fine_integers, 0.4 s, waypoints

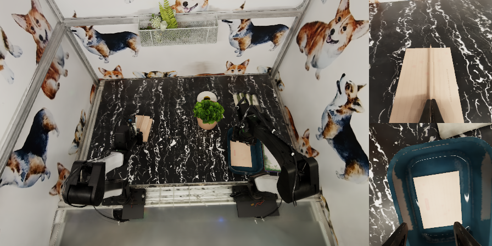R 225 -261 119, 18 -5 -98, -25 -97 0, 58. L 324 259 71, 82 -15 -56, -17 -99 0, 2. Camera -191 1 983, 52 1 -86, -3 -100 -3
22485,-26104,11896,30766,-3956,2920,5792,32438,25871,7077,26889,-2305,14346,216

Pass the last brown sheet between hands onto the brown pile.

23336,-28745,10671,30955,-1704,2706,5750,33393,26114,8258,26512,-2252,14959,0
